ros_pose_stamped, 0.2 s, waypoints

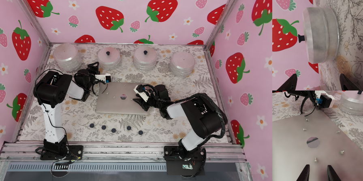R 288 -63 58, 44 77 -46, 87 -49 0, 30. L 499 182 55, 94 -23 -25, -24 7 -97, 72. Camera -144 -49 891, 50 -1 -87, 0 -100 2
right_pose: {position: {x: 0.2881, y: -0.0635, z: 0.0579}, orientation: {x: -0.739, y: -0.431, z: -0.447, w: 0.261}}
right_gripper: {position: 0.0304}
left_pose: {position: {x: 0.4987, y: 0.1821, z: 0.0547}, orientation: {x: -0.482, y: 0.626, z: -0.480, w: 0.382}}
left_gripper: {position: 0.0718}

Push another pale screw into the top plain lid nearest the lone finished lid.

right_pose: {position: {x: 0.3006, y: -0.0416, z: 0.0542}, orientation: {x: -0.697, y: -0.442, z: -0.488, w: 0.284}}
right_gripper: {position: 0.0296}
left_pose: {position: {x: 0.4874, y: 0.2527, z: 0.0641}, orientation: {x: -0.540, y: 0.611, z: -0.431, w: 0.387}}
left_gripper: {position: 0.0720}
